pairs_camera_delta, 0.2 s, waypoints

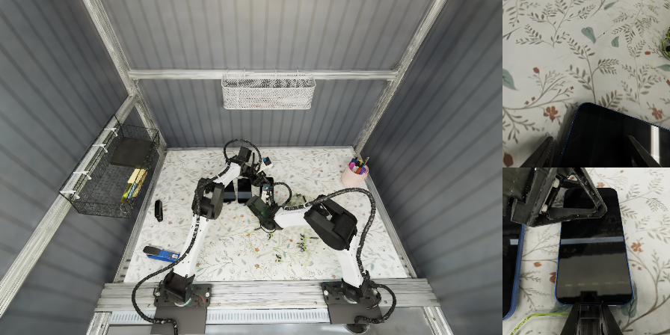R 72 170 993, 6 -21 98, 100 3 -6, 18. L 76 61 1079, 77 33 55, 24 65 -73, 62. Camera 894, -1 -63 -77

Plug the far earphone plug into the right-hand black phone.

R: position x=+4 y=-1 z=+0 rotation rx=+0.3 ry=+0.7 rz=+0.2 grip=-18 | L: position x=-1 y=-20 z=-28 rotation rx=+1.7 ry=+3.0 rz=-0.3 grip=+1
